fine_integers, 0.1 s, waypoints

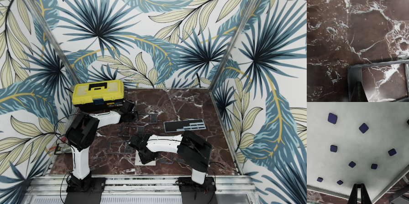R 131 -38 16, -2 -1 -100, 41 -91 0, 5. L 433 68 19, 49 -27 -83, -5 -96 29, 0. Camera -110 -61 878, 62 -1 -78, -1 -100 0
13054,-3755,1605,30624,6562,-363,536,43315,6766,1942,27499,418,7350,0

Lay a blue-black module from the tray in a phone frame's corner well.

12978,-4163,1193,30478,6525,-401,196,42861,7007,1325,27587,411,7254,0
